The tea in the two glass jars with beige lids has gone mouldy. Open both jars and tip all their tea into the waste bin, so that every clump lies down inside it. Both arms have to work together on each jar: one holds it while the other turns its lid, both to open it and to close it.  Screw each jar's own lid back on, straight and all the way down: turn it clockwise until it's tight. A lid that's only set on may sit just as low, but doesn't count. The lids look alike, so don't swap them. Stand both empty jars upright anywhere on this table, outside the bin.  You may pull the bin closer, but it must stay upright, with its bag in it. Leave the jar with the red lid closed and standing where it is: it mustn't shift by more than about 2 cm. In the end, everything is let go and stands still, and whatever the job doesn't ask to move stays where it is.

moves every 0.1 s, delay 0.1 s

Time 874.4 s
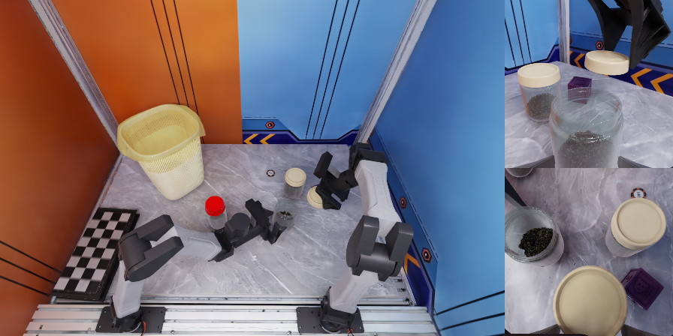C550 R565681367455586524547500588068 L524699358583516553554495416069

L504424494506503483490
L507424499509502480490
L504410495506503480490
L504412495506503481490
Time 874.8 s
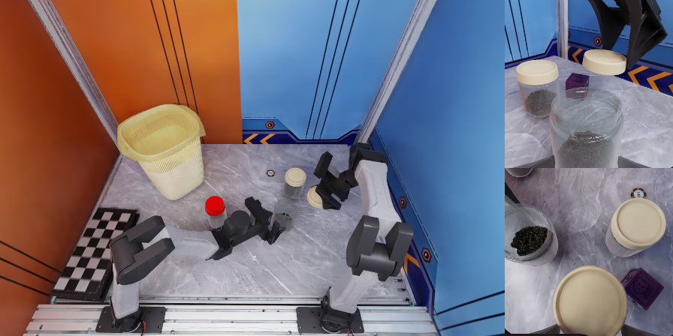C550 R565681367455586524547500588068 L522697356583521551554492416069

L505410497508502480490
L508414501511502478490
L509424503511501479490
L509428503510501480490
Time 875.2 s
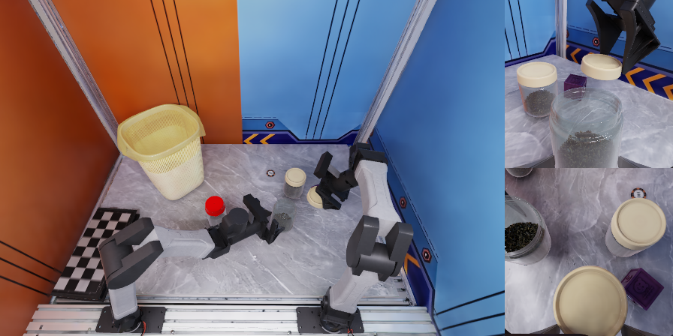C550 R565681367455586524547500588068 L521692355584522550553490416069

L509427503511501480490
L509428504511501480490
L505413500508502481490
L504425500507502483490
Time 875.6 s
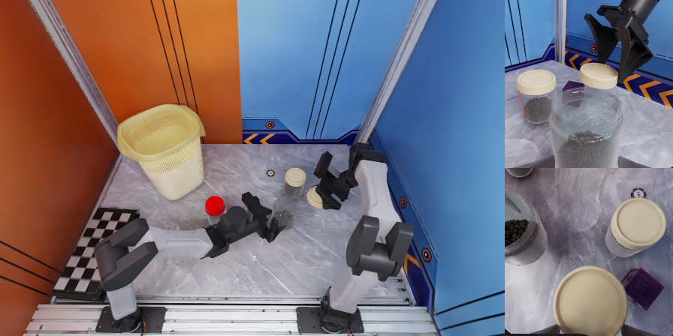C550 R565681367455586524547500588068 L522683354585515550552488415069

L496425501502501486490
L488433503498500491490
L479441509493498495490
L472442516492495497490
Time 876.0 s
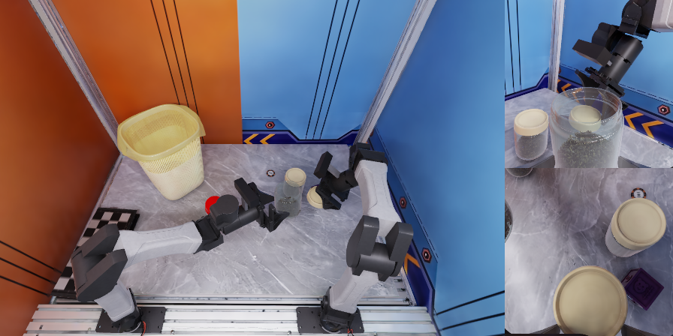C550 R565681367455586524547500588068 L520659354587504548548482414068

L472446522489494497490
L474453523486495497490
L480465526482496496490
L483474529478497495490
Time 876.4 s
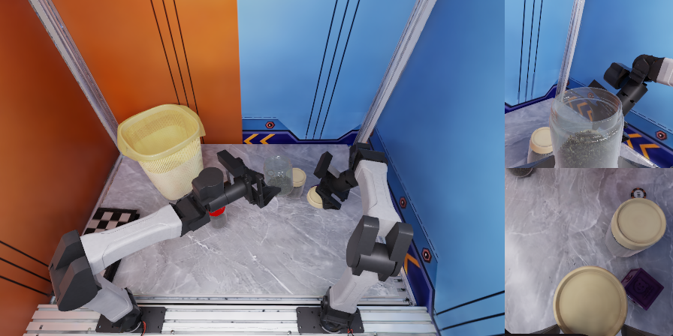C550 R565681367455586524547500588067 L512638362584504554552471420068

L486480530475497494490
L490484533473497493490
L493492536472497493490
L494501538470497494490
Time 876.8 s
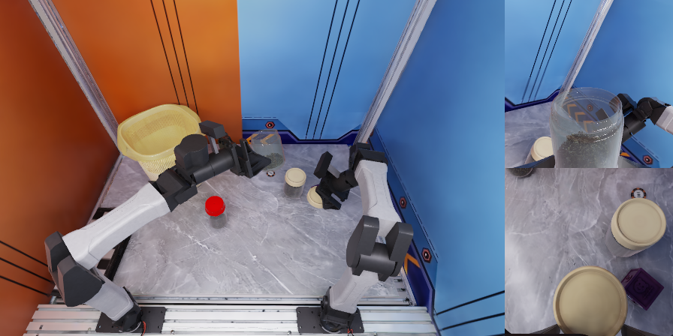C550 R565681367455586524547500588067 L505620371582506557552451430068

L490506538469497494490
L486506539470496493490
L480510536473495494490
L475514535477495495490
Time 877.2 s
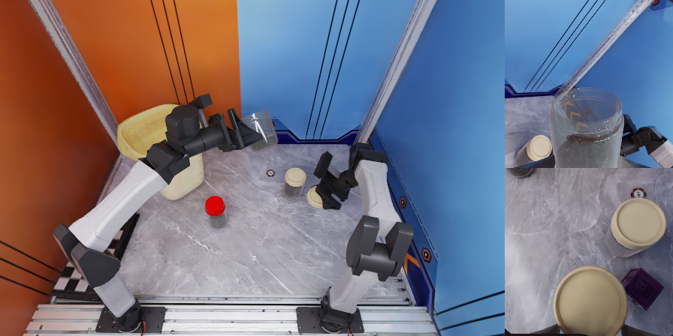C550 R565681367455586524547500588067 L498613381580513559550432447068

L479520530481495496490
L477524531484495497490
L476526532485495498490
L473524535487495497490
